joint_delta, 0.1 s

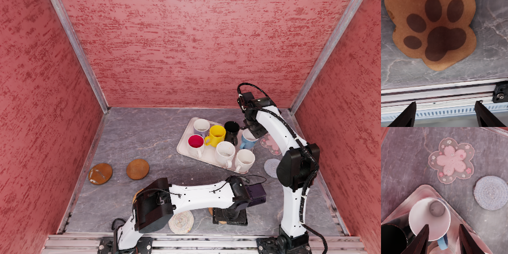R joints 16 122 119 -78 27 78, 442 -258 167, 25 -41 -88, -90 -44 -5, 40. L joints -76 118 98 -69 7 -71, 78 -86 79, -11 -4 -99, -8 -100 5, 75. Camera -119 62 883, 63 0 -77, 0 -100 1

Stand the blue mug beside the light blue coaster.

R502516495487511500499 L492523507481519486499
